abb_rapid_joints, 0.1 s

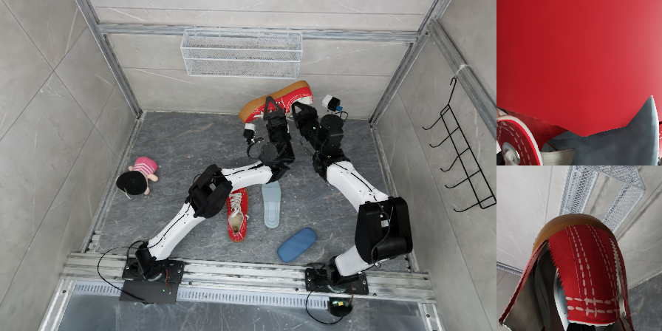R joints 15 88 60 32 -13 70, 468 -140 347, 88 47 7, 23 -28 -93, 3. L joints -51 147 118 78 -60 -62, 482 -65 325, 88 29 38, -43 18 88, 86. Camera -174 -27 938, 56 3 -83, 6 -100 0
T_ROB_R: MoveAbsJ [15.2,88.2,60.1,32.3,-12.7,70.1], vmax, fine, tool0;
T_ROB_R: g_MoveTo 3.4;
T_ROB_L: MoveAbsJ [-51.4,146.9,118.3,77.6,-60.1,-62.4], vmax, fine, tool0;
T_ROB_L: g_MoveTo 85.6;

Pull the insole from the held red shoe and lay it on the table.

T_ROB_R: MoveAbsJ [15.1,88.3,60.3,31.5,-12.1,70.4], vmax, fine, tool0;
T_ROB_R: g_MoveTo 3.2;
T_ROB_L: MoveAbsJ [-51.4,147.0,118.3,77.0,-59.9,-62.7], vmax, fine, tool0;
T_ROB_L: g_MoveTo 45.0;
